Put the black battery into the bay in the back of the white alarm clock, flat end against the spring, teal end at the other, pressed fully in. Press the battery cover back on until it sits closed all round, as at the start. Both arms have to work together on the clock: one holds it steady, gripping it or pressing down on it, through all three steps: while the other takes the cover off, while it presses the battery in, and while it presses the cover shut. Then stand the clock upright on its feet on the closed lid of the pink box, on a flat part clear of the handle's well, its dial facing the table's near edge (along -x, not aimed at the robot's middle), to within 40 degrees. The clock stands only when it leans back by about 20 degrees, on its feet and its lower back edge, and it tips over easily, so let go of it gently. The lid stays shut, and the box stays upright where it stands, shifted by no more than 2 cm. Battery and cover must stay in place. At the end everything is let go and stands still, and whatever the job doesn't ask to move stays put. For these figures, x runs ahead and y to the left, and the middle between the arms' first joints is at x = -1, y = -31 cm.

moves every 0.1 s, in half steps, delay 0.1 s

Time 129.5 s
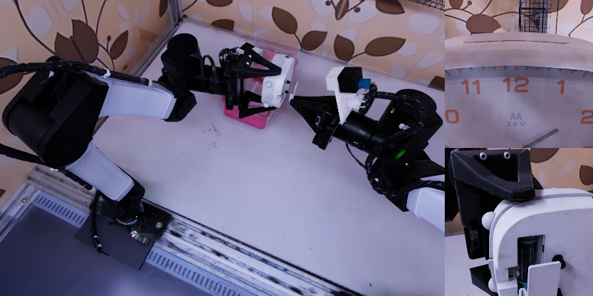C559 R540610341420505560560504580000 L534608348595492471494400507092

R491500506
R495498504
hold
hold
hold
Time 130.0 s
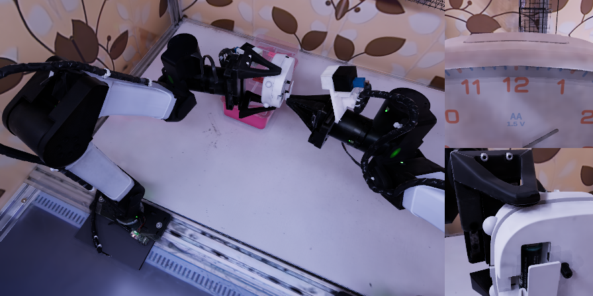C559 R539610341420505560560503580000 L534608348595492471494400507092

hold
R495500504505500496500
R490502508506502494500
R487502508506502494500
R487502508
R490502508
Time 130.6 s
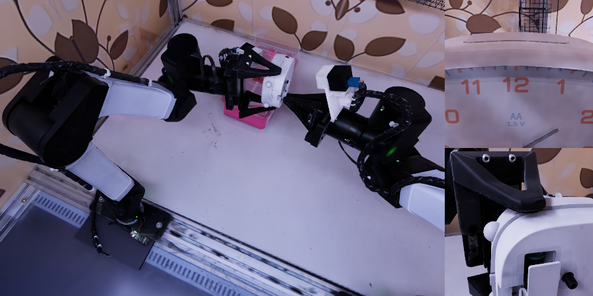C559 R537610343421505561561500579000 L534608348595492471494400507092

R488504507
R490504505
R490504505
R490504505
R488504504
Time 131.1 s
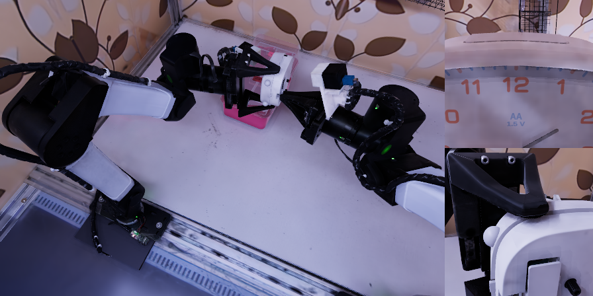C559 R536610344422505562562499578000 L534608349596492473493400507092

R485504505 L502500494
R483506504 L502500494
R483506501 L501500491
R485506497 L502502489
R485506497 L502502487500506500490
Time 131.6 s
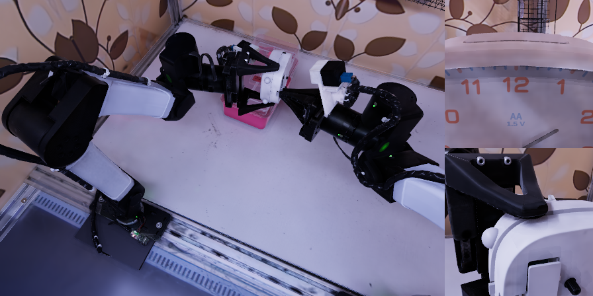C559 R536609345423505563563499578000 L534608351597492476493400507092

R484506495 L502502487500506500490
R484506495 L502502487500508500490
R484506495 L502502487500508500490
R484506495 L503502485500508500490
R484508495 L503502485500508500490
R484508495498494499500 L503502485499508502490
R482508495498490499500 L502504487499508502490
R480508494497486501500 L503504485499508502490
R479508496497482501500 L503504485499508502490
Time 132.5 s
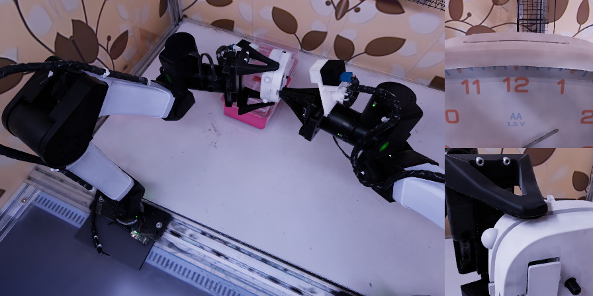C559 R536609346422504563563499578000 L533607351597491476493400506092

R478510493496478499500 L504504483499508502490
R479510491498480499500 L503504481499510502490
R483508489498484499500 L503504481496510502490
R484510487499488497500 L504504479496510502490
R484508487499488497500 L504504479496510502490
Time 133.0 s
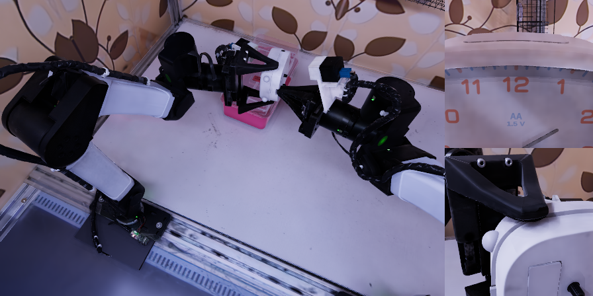C559 R535609347420504559560500580000 L533607351597491477492400505092

R484510487499488497500 L504504479496510502490
R483510489499488497500 L504504479496510502490
R483508489499488497500 L504504479496510502490
R483508489499488497500 L504504479496510502490
R484510487499490497514 L504504479496510502490
R484510487499490497509 L504504479496510502490
R484510487498490499505 L505504482496510502490
R486512489497490498500 L504502483499508502490
